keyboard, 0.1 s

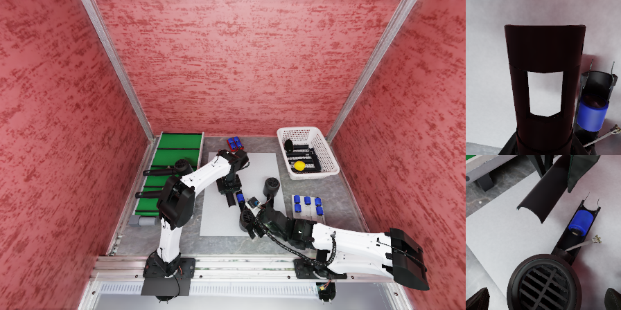R 85 772 293, -54 64 54, 70 0 71, 90. L -12 792 415, -1 100 -2, 97 1 26, 35. Camera 893, 1 78 63, 100 -1 0

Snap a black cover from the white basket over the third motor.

R> a4 f5 w2 j1 L> d6 f2 w3 i1 l1 x35
